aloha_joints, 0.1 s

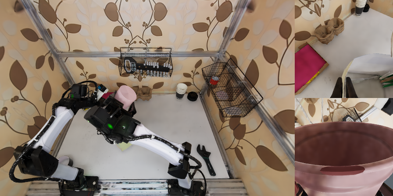R joints 73 109 129 -55 77 -108, 276 33 444, 99 -12 -12, 17 77 61, 90. L joints -7 84 83 -44 30 26, 384 175 283, 55 -57 -61, -71 -70 1, 4. Camera -122 -94 898, 67 3 -74, 4 -100 0
[-0.129, 1.472, 1.453, -0.767, 0.524, 0.462, 0.04, 1.268, 1.906, 2.250, -0.956, 1.345, -1.889, 0.98]

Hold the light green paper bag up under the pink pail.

[-0.129, 1.466, 1.453, -0.770, 0.519, 0.464, 0.00, 1.268, 1.906, 2.250, -0.956, 1.345, -1.889, 0.92]
